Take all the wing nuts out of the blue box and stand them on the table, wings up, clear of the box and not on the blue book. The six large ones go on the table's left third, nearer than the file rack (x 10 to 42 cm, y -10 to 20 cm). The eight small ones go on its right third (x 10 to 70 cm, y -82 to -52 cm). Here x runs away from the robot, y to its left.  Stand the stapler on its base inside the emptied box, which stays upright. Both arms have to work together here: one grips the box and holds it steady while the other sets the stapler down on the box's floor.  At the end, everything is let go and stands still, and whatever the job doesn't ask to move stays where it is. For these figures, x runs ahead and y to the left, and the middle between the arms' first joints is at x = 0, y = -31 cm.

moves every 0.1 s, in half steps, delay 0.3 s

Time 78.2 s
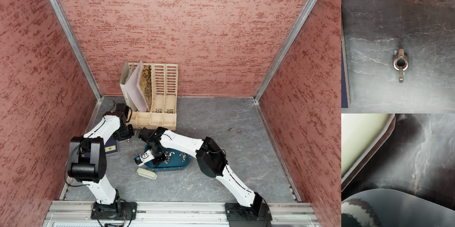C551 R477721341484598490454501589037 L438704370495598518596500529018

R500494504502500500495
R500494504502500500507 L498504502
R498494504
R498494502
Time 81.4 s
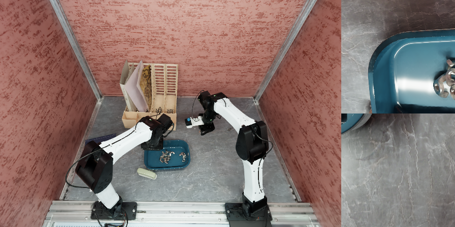C551 R545698378483599496491502600036 L478694349484597519599516499033

R614574579506514504500 L525536485502506508500
R571582556506508504500 L494538496502500508500
R536582536506502504500 L478536499499498510500
R509566513502498504500 L474528495497498510500
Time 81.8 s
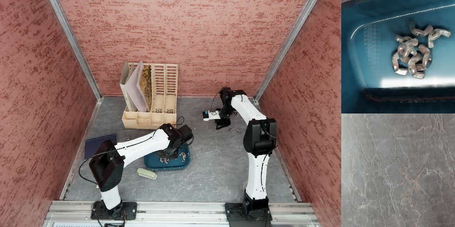C551 R569703390483598500505500600036 L493696341483596522597521487033

R494558494498496504500 L478518497498498508500
R495542490496496504500 L480512497500498508500
R494530492 L480510497500498508500
R494520496 L480510497498498508500
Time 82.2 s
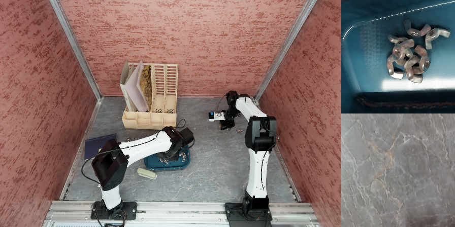C551 R577714395482598502509499600036 L493699341481596522597522487033

R494518496 L480512495498498508500
R494518494 L482510495498498506500
R494518494 L484506497
R496516492 L490502499
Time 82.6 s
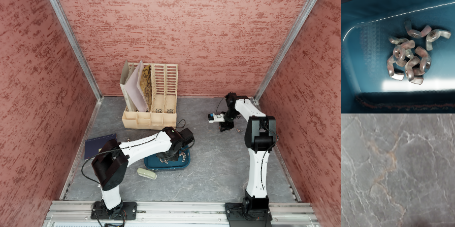C551 R577716395482598502509500600036 L493700341481596523597522487033

R496512492 L496498500
R498504496
hold
hold
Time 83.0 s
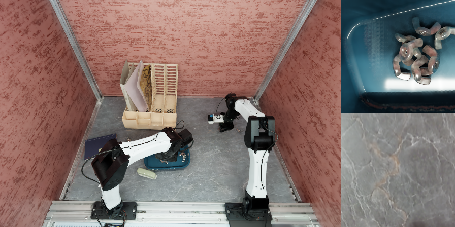C551 R576718394481598501508501600036 L491701341479595522596524488033

hold
R500504502 L501516510502500498495
R500508504 L503536524504502494495
R500512502 L496554528504500494494
R500512500 L496562530504502494494
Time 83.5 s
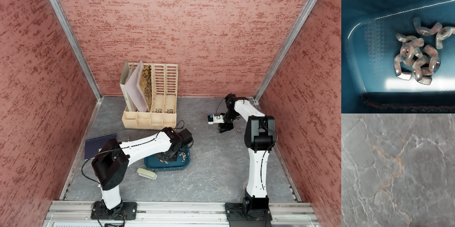C551 R576718394481598500508501600036 L491701341478595522596525488032

R500510498 L500558526504504496495
R500508498 L505548522504504496500
R500504498 L507538522504504496500
L505534520504504496500
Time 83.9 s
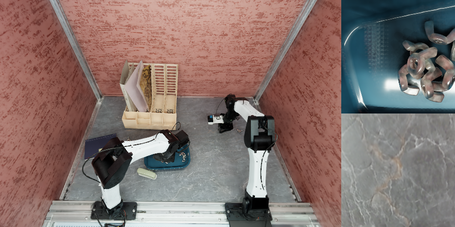C551 R576720394481598500508501600036 L487709342478595521596525490024

R500500496498500500514 L501532516502504498500
R500498492496500500513 L497532512
R505480484494500500508 L501522510
R509462477490500499500 L503512510
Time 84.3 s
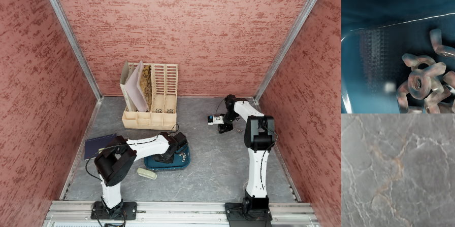C551 R576720394481598500508501600036 L486714344478595521596525490023

R513426479492500500500 L507506510
R517394487 L508504508
R518392503504500500500 L506504508
R520402509508502500500 L506504506
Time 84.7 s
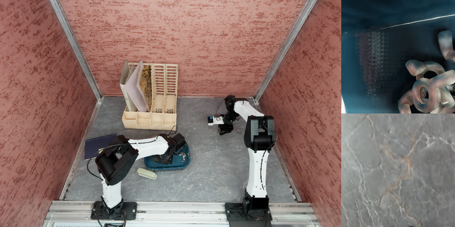C551 R576719392481598497507504600048 L485718344477595521596525490023

R516430503506502500500 L504504506500502500495
R510450497 L504504504498502500495
R506462492 L502502502498500500494
R506464494 L502498502500500500494
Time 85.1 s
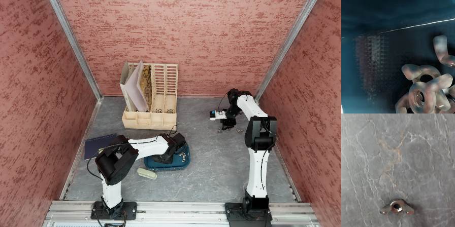C551 R578709394481598499507502600048 L486718345478595522596525489022

R506464498 L502498502500500500494
R506466500506502498500 L504498502500500500495
R506470502506502498500 L504498502500500500495
R504480502 L504498500500500500495
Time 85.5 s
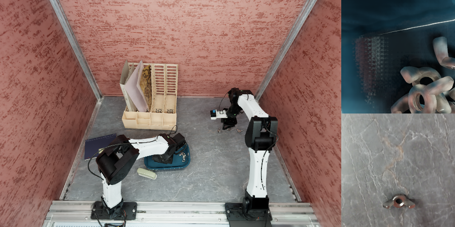C551 R578707393480598498507504600048 L486719345478595522596525488013

R502492502 L502498498500500498495
R502504500 L502498498500500498495
R502506500 L502500498500500498495
R502506500 L502498498500500498507
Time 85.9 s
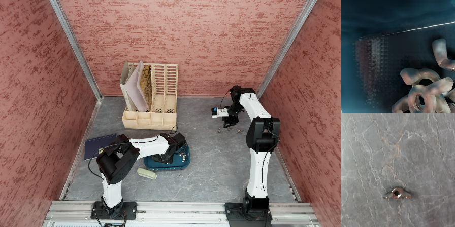C551 R578703394480598501507501600048 L486719345478595522596525488008

R502506500
R502506500
R502506500
R502506500
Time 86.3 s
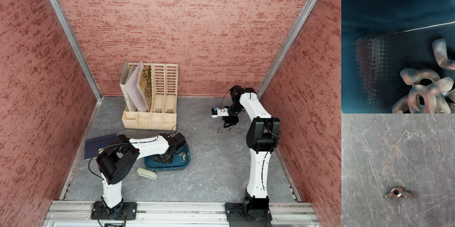C551 R578702394480598501507501600048 L486719345478595522596525488008

R502506500
R502506500
R500506500
R500506500
R500506500
R500506500
R500506500
R500506500
R500506500
R500504500
R490504499502498500495 L488498499498500500500
R482502499506496498495 L476498499498502502500
R457498485508490496494 L468484494496500504500
R435484478514484497494 L466472494496500508500
R406462464520476497494 L471452488495498510500
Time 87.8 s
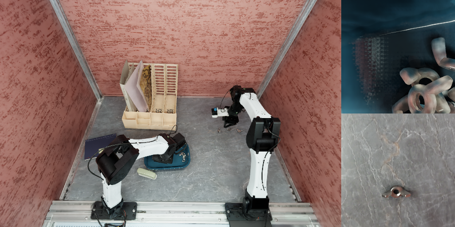C551 R579703394481598500507501600045 L486719345479595522596524488008

R390450460524474497494 L475440485493498510500
R386450455524472497494 L493406482492494502500
R387458453524474497500 L511378481492492494500
R389466449522474497500 L509370517492466457500
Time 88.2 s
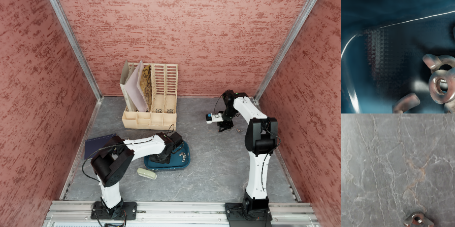C551 R569706387483599499498501600037 L482715343477596519596525488008

R391468448520476497500 L495376550492440425500
R391466450520476499500 L461410586499420406500
R391466450520476499500 L452436607510414398500
R391468446520476501500 L453464613526420397500
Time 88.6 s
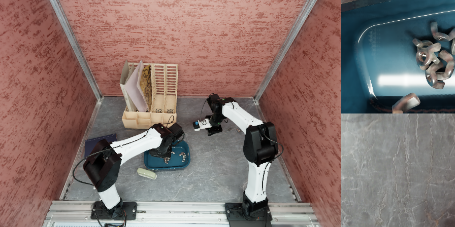C551 R550702376485599503481494598032 L484698345490598516599511495008

R391468446520476501500 L453478621538424398500
R391466444520476503500 L446480629558426403500
R391466446520476503500 L438468641575426408500
R397466452520478505500 L434482630587432419500
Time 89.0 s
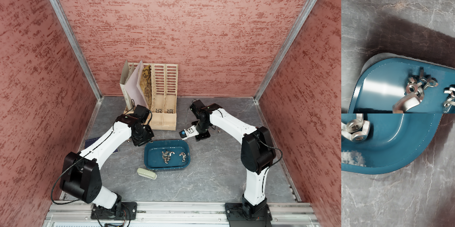C551 R531700366486599507466488593032 L470690359526593526585465541008

R400464460522478507500 L431494622594436429500
R419480481518486509500 L447534591575452452500
R434498496515492511500 L456578566556464469500
R460512504510496507500 L468590538533474480500
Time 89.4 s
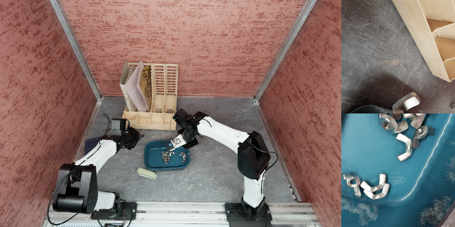C551 R515699355486598510451484586032 L457698370540571558544429556008

R476524505 L479576523521484489500
R488524501 L486528527520490495500
R500500500500500500500 L500500500500500500500
R500500500 L500500500500500500500
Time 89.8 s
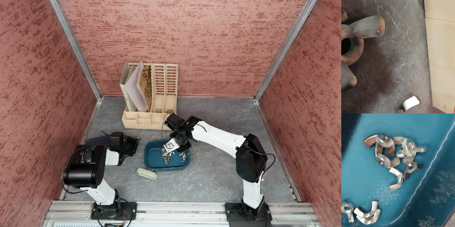C551 R506698352481597515447477582032 L453717372538559571525419554008

L498494492
R496498500 L498496500
R496498498
R496498498 L498500504
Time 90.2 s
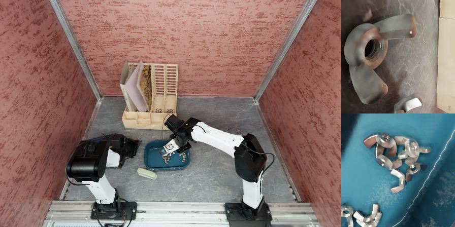C551 R506700352482597515448478582032 L453719372539558572523419553008

R496498498 L498496506
R496498498 L498494508
R496496500 L498494508
R496494502 L498494508
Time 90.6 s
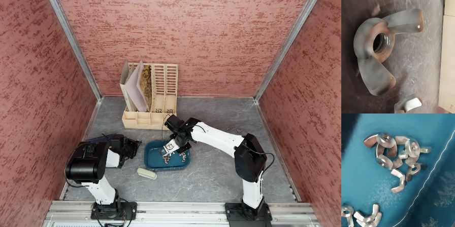C551 R506701352482597515447478582032 L453719371539559570523420555008

R496494502 L498496508
R496494500 L498496508
R496494500 L498494508
R498496500 L500496506
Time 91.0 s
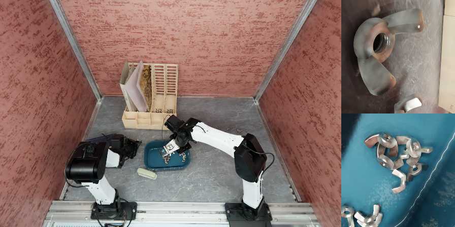C551 R506701352482597515447478582032 L453719371539559570523420555008

R500496500 L500498504
R500496500 L500498504
R500496500
R500496500
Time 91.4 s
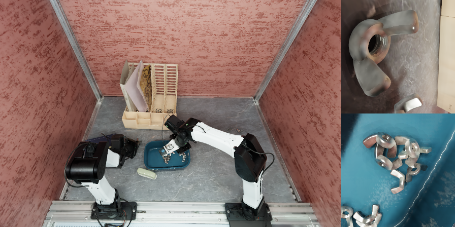C551 R506701352482597515448478582032 L453719371539559571523419554008

R500496500
hold
R500496498
R500496498
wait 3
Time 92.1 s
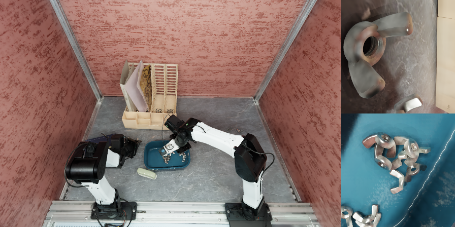C551 R506701352482597515448477582032 L453718372539558572523419553008

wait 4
R487520509502504500495 L493492522514496499500
R475538521504510502495 L485484543526492500500
R469562522502510502494 L488504533518492499500
R469586516500508498494 L489516515508494498500
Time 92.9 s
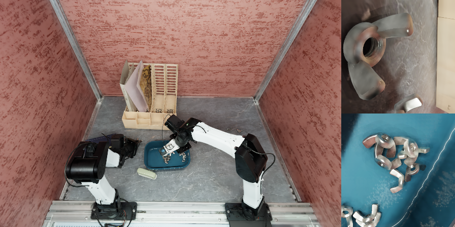C551 R506700352481597516448477582031 L453719372539558572523419553008

R477592509498506494494 L492516504
R484582503498504494500 L492514496496496498500
R486564507 L492514492492496498500
R487556509 L493514490492496498500
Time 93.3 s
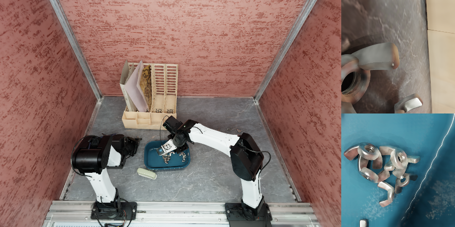C551 R503706354480596517450475583022 L452720377538552577523414546008

R492558508498504494500 L493514490492496498500
R498560504496502492500 L493514490492496498500
R500552502496502492500 L495514490492496498500
R500538502498502494500 L497514490492496498500
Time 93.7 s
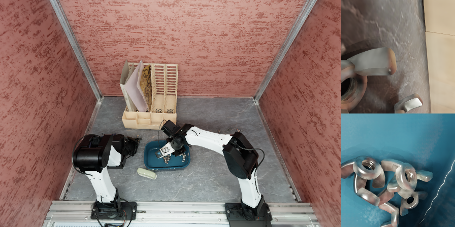C551 R501712354480596517451475583020 L452720377538551577523414545008

R500530502 L497514490492498500500
R500528500498502494500 L497514490494498500500
R502530500498502494500 L497514490494498500500
R502530500498502494500 L499514490494498500500
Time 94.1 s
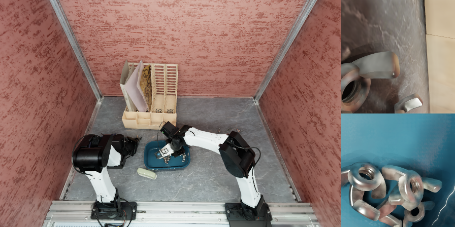C551 R500716355480597516451476584020 L452720377537551577522414546008

R502526500498502494495 L499514490494498502500
R502516500500502496495 L499514490494500502500
R500504500500502498494 L499512490
R500498502502500500494 L499512490
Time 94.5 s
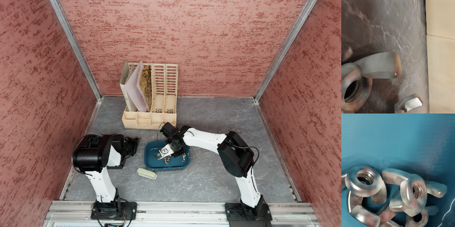C551 R500718355482597515450477584019 L452720377537551578521414546008

R500498502500500500495 L498512492
R500498502500500500495 L498512492
R502498500500500500495 L498512492
R502498500500500500495 L498510492
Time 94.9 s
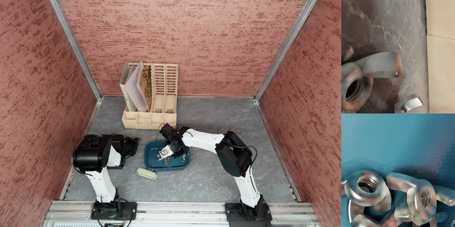C551 R500720355483597516451478584011 L452720377537551578521414546008

R502500500500500500495 L498510494
R502500498500500500495 L498510494
R502500498500500500495 L500508494
R502500498500500500507 L500508494
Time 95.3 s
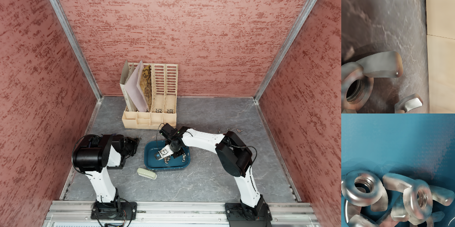C551 R500720355483597516451477584007 L452720377537551578521414546008

L500508494
L500508496
L500508496
L500508496
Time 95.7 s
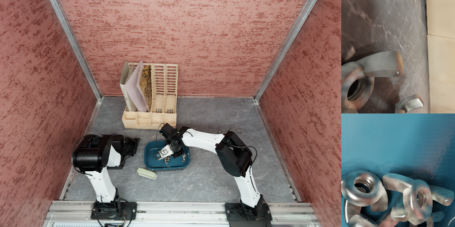C551 R500720355483597516451477584006 L452720377537551577522414546008

L500508496
L500508496
L500508496
L498508496
L500508496
